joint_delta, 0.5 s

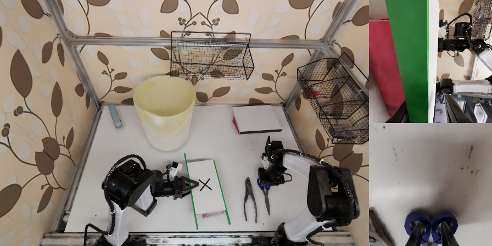R joints -4 96 49 -43 0 1, 255 -320 14, -1 0 -100, -9 -100 0, 24. L joints -32 116 19 83 51 -79, 222 11 84, 11 -98 -14, 1 -14 99, 40. Camera -91 80 921, 61 -3 -79, -3 -100 2

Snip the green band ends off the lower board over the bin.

R500500500500500500499 L496511506490491502499
